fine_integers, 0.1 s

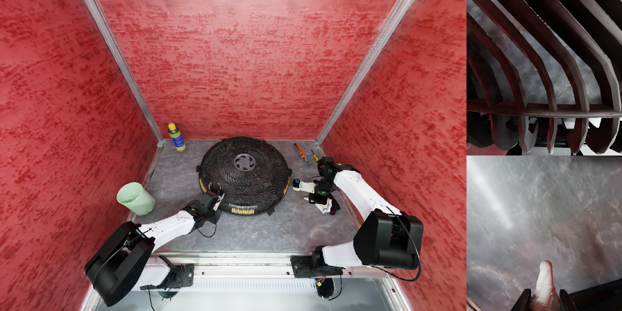R 250 -348 106, -1 1 -100, 87 -50 -1, 20. L 255 117 17, 41 -28 -87, -56 -83 0, 27. Camera -25 52 797, 63 -4 -77, -6 -100 1
25042,-34836,10565,-27143,-15673,30,2030,25486,11662,1703,27762,-8412,7292,2707

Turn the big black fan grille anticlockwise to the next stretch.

25041,-34836,10545,-27138,-15670,40,0,24650,11553,2219,29270,-4244,7916,1011
